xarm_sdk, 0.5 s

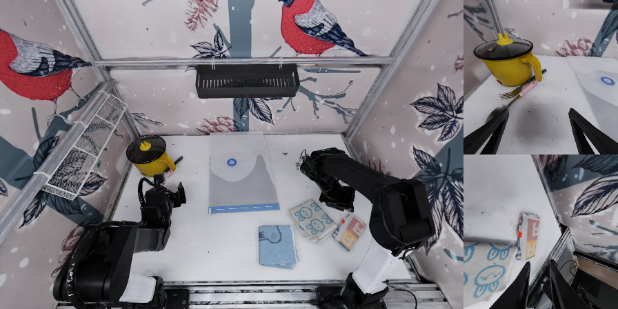R 255 -339 128, -25 -64 -73, -46 -59 67, 26. L 369 314 100, 94 11 -33, 12 -99 1, 91. Camera -51 63 796, 64 0 -77, -1 -100 -1
right.set_servo_cartesian([254.7, -339.4, 128.3, 137.5, -8.3, -30.2])
right.set_gripper_position(244)
left.set_servo_cartesian([369.1, 314.2, 99.9, 178.0, -70.7, 8.7])
left.set_gripper_position(850)

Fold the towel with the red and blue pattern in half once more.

right.set_servo_cartesian([253.4, -340.9, 131.7, 137.5, -7.0, -30.7])
right.set_gripper_position(239)
left.set_servo_cartesian([369.1, 314.2, 100.0, 178.0, -70.7, 8.7])
